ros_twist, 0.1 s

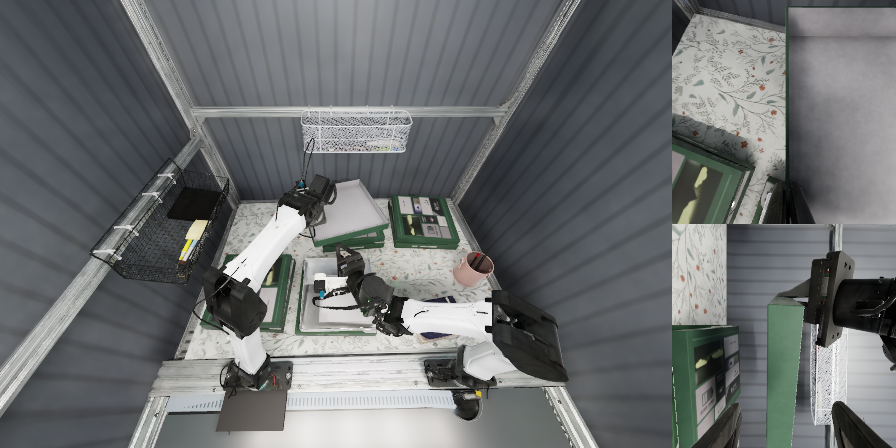R 290 53 244, 91 41 -2, 1 2 100, 61. L 430 168 242, 57 22 -79, 31 -95 -4, 2. Camera -46 68 798, 63 0 -78, -1 -100 -1

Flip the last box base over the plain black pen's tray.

right_twist: {linear: {x: 0.000, y: 0.000, z: 0.000}, angular: {x: 0.00, y: 0.00, z: 0.00}}
right_gripper: {position: 0.062}
left_twist: {linear: {x: 0.003, y: -0.001, z: 0.000}, angular: {x: -0.03, y: 0.03, z: 0.01}}
left_gripper: {position: 0.000}
